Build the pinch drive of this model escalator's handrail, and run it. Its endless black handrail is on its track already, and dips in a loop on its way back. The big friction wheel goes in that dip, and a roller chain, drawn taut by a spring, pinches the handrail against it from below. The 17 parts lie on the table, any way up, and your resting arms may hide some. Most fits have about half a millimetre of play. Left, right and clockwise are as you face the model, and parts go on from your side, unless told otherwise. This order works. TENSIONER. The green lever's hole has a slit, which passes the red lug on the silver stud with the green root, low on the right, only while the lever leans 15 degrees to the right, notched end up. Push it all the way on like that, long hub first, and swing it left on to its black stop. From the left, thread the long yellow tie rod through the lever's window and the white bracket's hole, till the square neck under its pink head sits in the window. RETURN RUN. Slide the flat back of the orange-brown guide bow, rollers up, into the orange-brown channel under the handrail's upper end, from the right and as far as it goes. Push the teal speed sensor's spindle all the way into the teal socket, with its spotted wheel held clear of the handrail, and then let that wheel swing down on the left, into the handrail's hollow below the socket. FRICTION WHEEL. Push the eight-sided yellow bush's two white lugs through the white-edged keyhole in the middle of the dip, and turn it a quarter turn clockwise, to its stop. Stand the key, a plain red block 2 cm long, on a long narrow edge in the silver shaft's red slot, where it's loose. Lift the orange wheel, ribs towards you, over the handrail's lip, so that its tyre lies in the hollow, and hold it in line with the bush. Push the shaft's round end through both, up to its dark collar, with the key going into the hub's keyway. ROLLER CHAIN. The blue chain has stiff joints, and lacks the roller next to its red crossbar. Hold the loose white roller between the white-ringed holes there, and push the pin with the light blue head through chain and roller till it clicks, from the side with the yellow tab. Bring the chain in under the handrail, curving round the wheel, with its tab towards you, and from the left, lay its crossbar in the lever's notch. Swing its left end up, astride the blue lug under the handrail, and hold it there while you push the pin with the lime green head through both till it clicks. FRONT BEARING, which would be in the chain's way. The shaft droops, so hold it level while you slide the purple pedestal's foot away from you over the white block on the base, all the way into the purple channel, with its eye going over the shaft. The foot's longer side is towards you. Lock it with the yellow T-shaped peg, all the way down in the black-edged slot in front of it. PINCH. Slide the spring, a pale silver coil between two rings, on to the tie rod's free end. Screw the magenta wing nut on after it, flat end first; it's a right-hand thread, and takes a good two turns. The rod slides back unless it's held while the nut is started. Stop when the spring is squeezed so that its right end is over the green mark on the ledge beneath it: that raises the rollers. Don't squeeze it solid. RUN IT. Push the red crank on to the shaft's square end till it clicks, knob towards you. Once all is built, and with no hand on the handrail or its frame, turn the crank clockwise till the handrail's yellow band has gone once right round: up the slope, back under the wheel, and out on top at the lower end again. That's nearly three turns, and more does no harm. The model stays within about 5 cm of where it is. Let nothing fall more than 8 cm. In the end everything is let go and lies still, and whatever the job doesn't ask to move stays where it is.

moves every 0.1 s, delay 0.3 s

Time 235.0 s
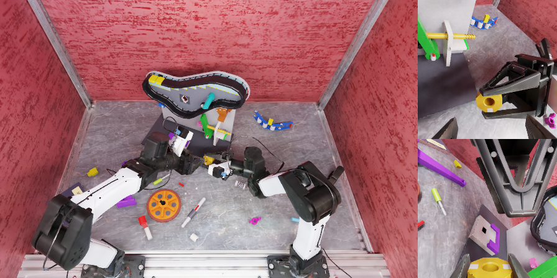C556 R500708366406512531511424564037 L494698363576547545564461434068

R499497502
R500500501
hold
R500502500 L500502499
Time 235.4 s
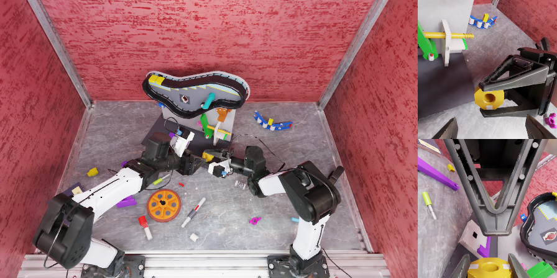C556 R499704367405507531514421560037 L494698363576547545563461433068

hold
hold
hold
hold
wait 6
